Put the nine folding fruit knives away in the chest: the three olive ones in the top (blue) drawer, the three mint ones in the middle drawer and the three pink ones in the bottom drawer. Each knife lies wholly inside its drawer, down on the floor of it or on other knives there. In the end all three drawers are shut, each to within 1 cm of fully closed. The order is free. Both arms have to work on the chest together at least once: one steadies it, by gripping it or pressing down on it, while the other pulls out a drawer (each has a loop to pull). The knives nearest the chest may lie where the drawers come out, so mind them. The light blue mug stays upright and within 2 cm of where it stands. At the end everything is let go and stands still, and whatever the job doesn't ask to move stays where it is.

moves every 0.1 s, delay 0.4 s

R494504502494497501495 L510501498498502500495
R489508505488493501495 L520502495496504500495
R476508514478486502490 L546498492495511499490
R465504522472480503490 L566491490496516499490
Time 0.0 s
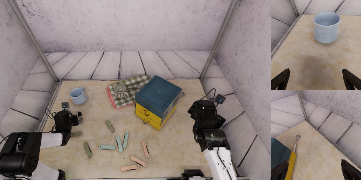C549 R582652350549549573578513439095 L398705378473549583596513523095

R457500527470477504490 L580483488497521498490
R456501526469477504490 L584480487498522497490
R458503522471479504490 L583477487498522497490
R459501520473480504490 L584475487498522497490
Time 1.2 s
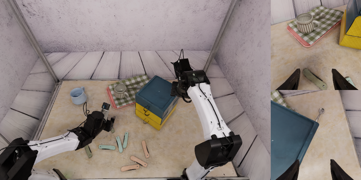C549 R555652378515588544597495476055 L465692365529554579591509460054

R481512508496493502490 L551481487500509496500
R489511503497495501490 L534486496500505497500
R495507500498497500490 L517491502
R496506500498498499490 L508493503
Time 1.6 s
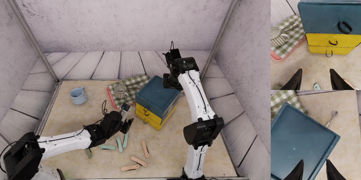C549 R544652389506592540599499488040 L492684358547552571581506442048

R497503501499498499490 L505494502
R497503501499498500490 L504494502
R497503501499498500490 L504493502
R496503501499498500492 L504493502
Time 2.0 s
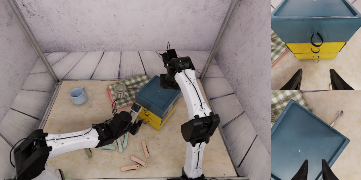C549 R541655390503593538600500491025 L502681355553551568577505436048

R497503501499498499494 L504494502
R497503501499499500495 L503496501
R498502501
hold
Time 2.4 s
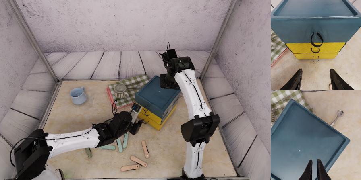C549 R541655390503593537600500491009 L502681355553551568577505436048

hold
R500498499
hold
hold
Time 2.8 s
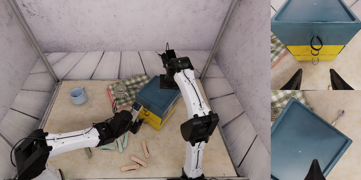C549 R540656391503593536600500492000 L503680356553550568577504437048

hold
R500503504502500500500 L505500505
R500506509504501500500 L509500511500499500500
R500515511504501500500 L516500518500498500500
R501518510505501501500 L520500523
R502515507506501501500 L519500525
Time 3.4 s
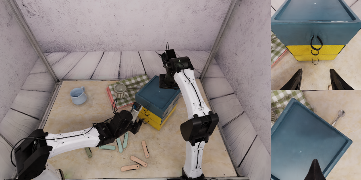C549 R540655391502593537600500493000 L503680356553550568577504437048

R502509504507501501500 L515501524
R500500500500500500500 L500500500500500500500
R500500500 L500500500
L498500497
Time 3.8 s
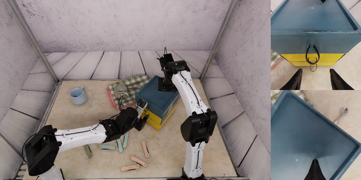C549 R540664392503594534600499493000 L510679361553550568578504437048

R500502499 L498497500
R501503498 L499497499
R500502499 L499497499
L499497499
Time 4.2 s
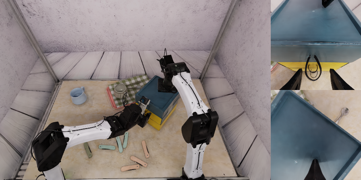C549 R540665392503594535600500493000 L512680365552550569578504438048

L499497499
L499497499
L499497499
L499497499
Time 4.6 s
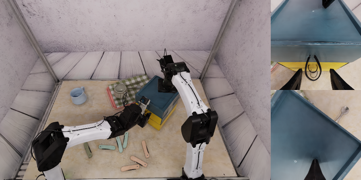C549 R540665392503594533600499493000 L512680364552550569578504438048

L499497499
R500501501 L501497502
R500502502501500500500 L502497506501499500500
R500503502 L504497509
R500504502 L505496513
R500506501 L505500513
R500507500 L503506512
R500508500 L501512509499499503500
R501510499 L501513507499499503500
R501511499 L501511506499499502495
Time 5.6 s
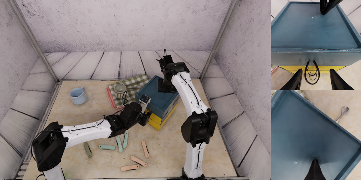C549 R540665392503594534600499493000 L514676366554548569578503438048

R501512498 L501510506499499502495
R501512498 L501509506499499502490
R501512498 L501509506499499502490
R501512498497500499500 L500509505499499502490
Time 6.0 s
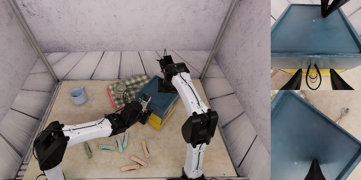C549 R540665393503594535600500493000 L514676367553548570578503438047

R501512498497500499500 L499506503500499501490
R501512498497500499500 L500502501500500501490
R501512498497500499500 L501500500500500500490
R501512498497500499500 L501500499500500500490
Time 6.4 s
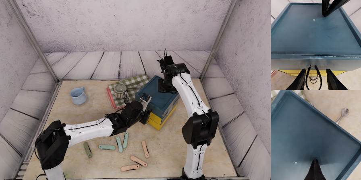C549 R540665393503593536600500493000 L515678368553549570579503438034

R501512498497500499500 L501500499500500500495
R501512498497500499500 L501500499500500500495
R501512498497500499500 L501500499500501500495
R501512498496500499500 L501500499500501500505
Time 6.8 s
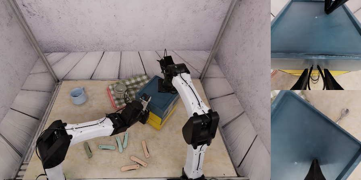C549 R540665392502593537600500493000 L514679369552550570579504439027

R501512498496500499500
R501512498496500499500
R501512498496500499500
R501512498496500499500
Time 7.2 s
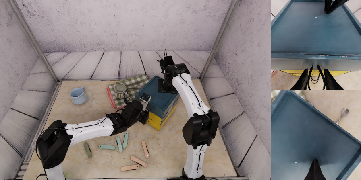C549 R540665392502593537600500493000 L514679369552550570579504439027

R501512498497500499500 L498500497
R501512498496500499500 L496499494501500500500
R501512498496500499500 L488499486
R501512498496500499500 L480499478501499499500
R501512498496500499500 L470499466
R501512498496500499500 L465499461499498500500
R501512498496500499500 L463500458
R501512498496500499500 L462501458499498501500
R501512498496500499500 L462501458
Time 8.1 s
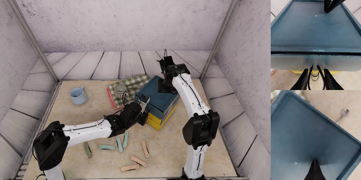C549 R540665392502593537600500493000 L511679365552549570579504439027

R501512498496500499500 L462501458
R501512498496500499500 L467501462
R501512498496500499500 L471500467
R501512498496500499500 L479500476
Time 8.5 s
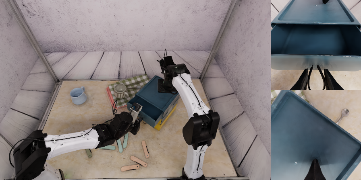C549 R540665392502593537600500493000 L501679353552549570579504439027

R501512498496500499500 L485499482500500500500
R501512498496500499500 L490499489
R501512498496500499500 L493498492
R501512497496500499500 L495498494
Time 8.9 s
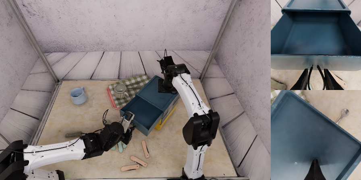C549 R540665392502593537600500493000 L493679342551550570579504439027

R501512496495500499500 L495498494
R502509494494500499500 L494499494501500499519
R502505491492500499500 L494499494501499499519
R503494489492500498500 L486502489500498500512
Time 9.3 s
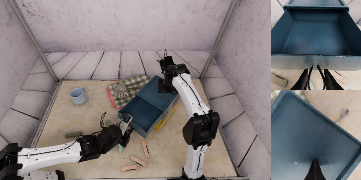C549 R540665393503593537600500493000 L491679340551551569579504439027

R503484488491500499500 L478506484499496502500
R504473489496501500500 L465514477495494504500
R505463491501501502500 L457519475491492505500
R510462488507502505500 L446532485479483508495
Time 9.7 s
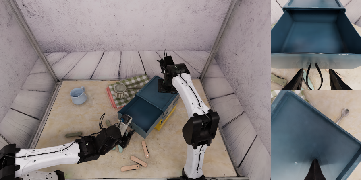C549 R540665393503593536600500493000 L491678338553550569578503438045

R515465488510503506500 L438544495469475511495
R520475482510504508500 L438546511461465509500
R523473482514505509500 L441537522458458505500
R523474481516505509500 L451528530459454500500
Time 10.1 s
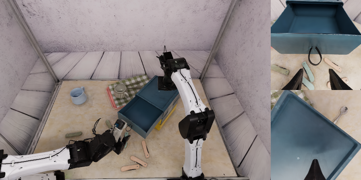C549 R540661392503595532600499493000 L484678331551553568579502439044

R521476483517505509500 L457525530461453497500
R517480487514504507500 L460525529462452497500
R513482490511504505500 L460525529462452497500
R507482496509502503500 L469525529467456501500
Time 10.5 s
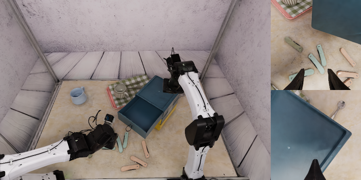C549 R546661385500595532599504488000 L468688337525578558595492470040

R504483498508501502500 L476525528470459505500
R503481499507501502500 L491527523478470508500
R503480499507501502500 L500528520484478510500
R503479499508501501500 L500528509489487508500
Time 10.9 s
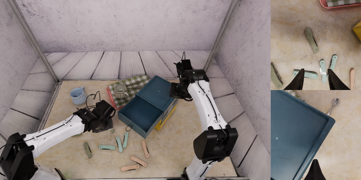C549 R552661379498593537598509483000 L458694354505594535597487521040

R502479499508501501500 L496527503493492506500
R502479499508501501500 L491518496495495505500
R502481499507501501500 L491510495497496504500
R502487500504501501500 L490507495497496504500
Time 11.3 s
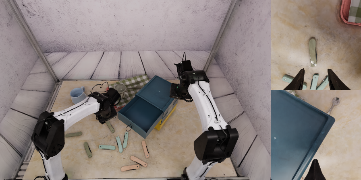C549 R552661379497593537598510483000 L459702368495598517587496548040

R501494502 L490508494497496504500
R500498503 L490508494497497505500
R499499503 L490508494497497505500
R499500502 L490507494497497505500
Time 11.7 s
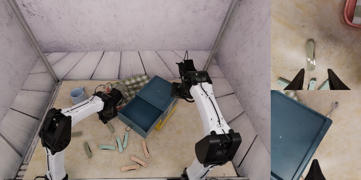C549 R553657378497591542598511483000 L460705369493599514586499551040

R500501502 L491506494497498504500
R500503501 L493505494497499503500
R500504501 L495503496
R500504500 L497501498
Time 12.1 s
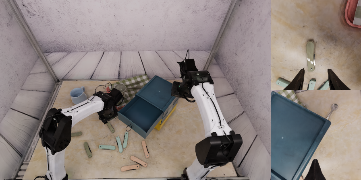C549 R553655378497590544598512483000 L459706369492599514585499552040

R500503500
hold
hold
hold
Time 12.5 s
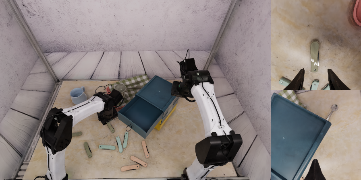C549 R553655379497590544598512483000 L458707368489599512585503553040

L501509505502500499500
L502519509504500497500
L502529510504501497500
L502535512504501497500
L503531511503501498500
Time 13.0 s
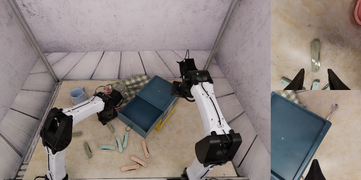C549 R553656379497590543598512483000 L458708367489599511585504553040

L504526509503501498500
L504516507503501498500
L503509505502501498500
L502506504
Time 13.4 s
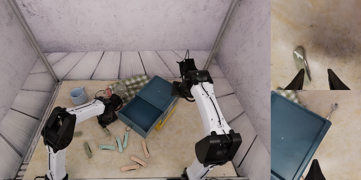C549 R553656379497590543598512483000 L456717367488599510584505554040

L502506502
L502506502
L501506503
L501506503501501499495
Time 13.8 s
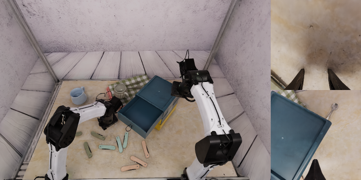C549 R553656379497590543598512483000 L455722367488599510584505554040

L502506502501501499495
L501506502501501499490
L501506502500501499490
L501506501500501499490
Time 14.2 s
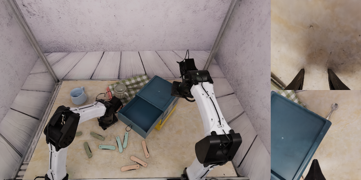C549 R553656379497590543598512483000 L455722367488599510584505554039

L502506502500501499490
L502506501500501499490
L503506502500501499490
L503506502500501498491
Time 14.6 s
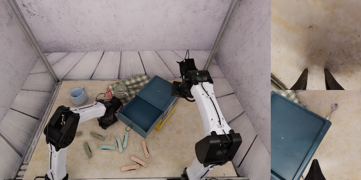C549 R553656379497590543598512483000 L455722367488599511584505554027

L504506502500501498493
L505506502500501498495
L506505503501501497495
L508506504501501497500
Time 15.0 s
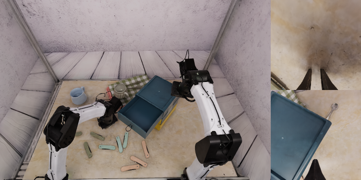C549 R553656379497590543598512483000 L455722367487599511584506554012

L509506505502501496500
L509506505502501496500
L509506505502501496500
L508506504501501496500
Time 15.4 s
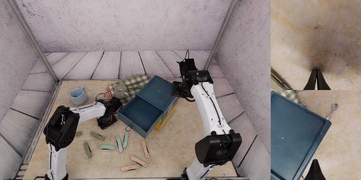C549 R553656379497590543598512483000 L453722367485598509584508554000

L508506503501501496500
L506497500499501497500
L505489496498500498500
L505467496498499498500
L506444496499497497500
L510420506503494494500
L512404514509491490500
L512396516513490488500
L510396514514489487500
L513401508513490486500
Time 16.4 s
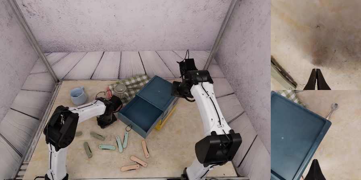C549 R553656379497590543598512483000 L454717367484599507584509554000

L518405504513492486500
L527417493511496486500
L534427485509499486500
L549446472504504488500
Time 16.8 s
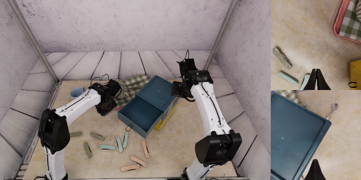C549 R553656379497590543598512483000 L459689375494598520579492561000

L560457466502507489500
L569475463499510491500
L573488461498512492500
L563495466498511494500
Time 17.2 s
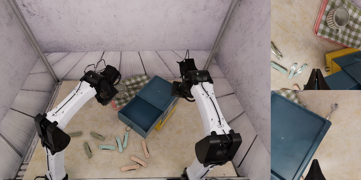C549 R553656379497590543598512483000 L466665377505594533574474562000

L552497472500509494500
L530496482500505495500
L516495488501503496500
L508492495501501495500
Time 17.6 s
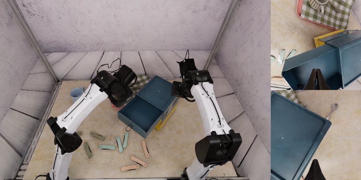C549 R553656379497590543598512483000 L489659368516593534578467552000

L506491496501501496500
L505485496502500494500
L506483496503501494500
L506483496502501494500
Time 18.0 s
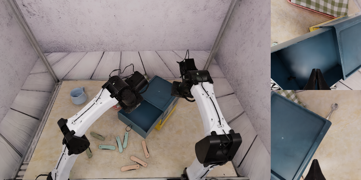C549 R553656379497590543598512483000 L498662363519593531582468548000

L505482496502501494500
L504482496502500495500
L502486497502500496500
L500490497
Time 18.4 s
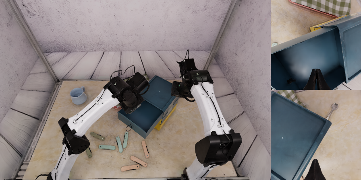C549 R553656379497590543598512483000 L499664363518593531582468548000

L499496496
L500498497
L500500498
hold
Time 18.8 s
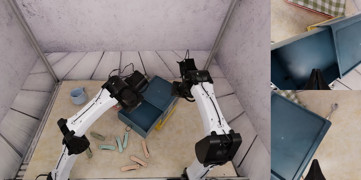C549 R553656379497590543598512483000 L499660363522592533580464548000

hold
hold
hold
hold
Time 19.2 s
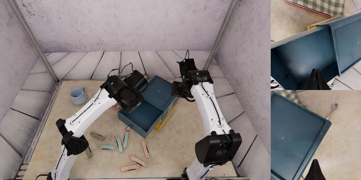C549 R553656379497590543598512483000 L499659362523592533580463548000

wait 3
L494500501502509503540
L488499502503517506540
L471498506505530511524
L458494511507541513500
L443497515508545515500
L439500515508548515500
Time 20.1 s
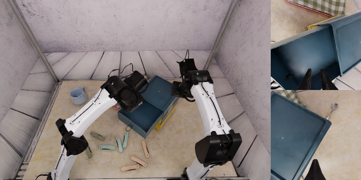C549 R553656379497590543598512483000 L499660361522592531582465545027

L441507510506549515500
L445513507504551514500
L446521502502551512500
L446526498500551510500
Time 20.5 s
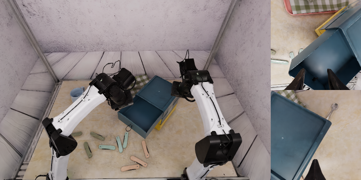C549 R553656379497590543598512483000 L484660363519594527596477514039

L448528495499550506500
L450528494499549502500
L451530494500548499500
L451531493501547497500
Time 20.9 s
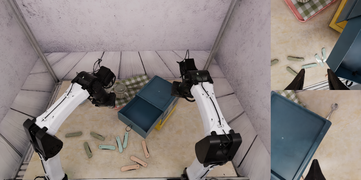C549 R553656379497590543598512483000 L463666364515597519596491472039

L451532495504546495500
L451532497507545493500
L449533498510543492500
L448533498513542492500
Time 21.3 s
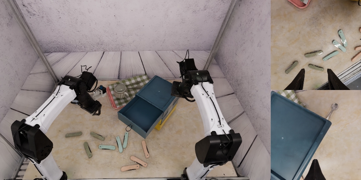C549 R553656379497590543598512483000 L443676361516598507577492436039

L448534496516540492500
L448535494517539493500
L455533492516532494500
L462532491515526495500
